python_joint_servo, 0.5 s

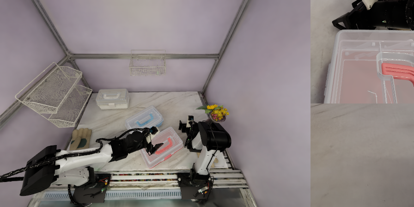R joints -6 110 16 74 -5 -2, 381 -323 33, 94 0 -34, 0 -100 0, 91. L joints -64 83 44 11 -4 -1, 198 -80 165, 45 -77 -45, -87 -50 0, 91. Camera -55 -61 801, 63 -1 -77, -1 -100 1
right.servo_j([-0.108, 1.918, 0.281, 1.291, -0.089, -0.039])
right.gripper.move(0.091)
left.servo_j([-1.120, 1.445, 0.775, 0.189, -0.069, -0.020])
left.gripper.move(0.091)

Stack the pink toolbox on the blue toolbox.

right.servo_j([-0.103, 1.915, 0.281, 1.284, -0.090, -0.039])
right.gripper.move(0.092)
left.servo_j([-1.114, 1.507, 0.679, 0.331, -0.072, -0.020])
left.gripper.move(0.092)
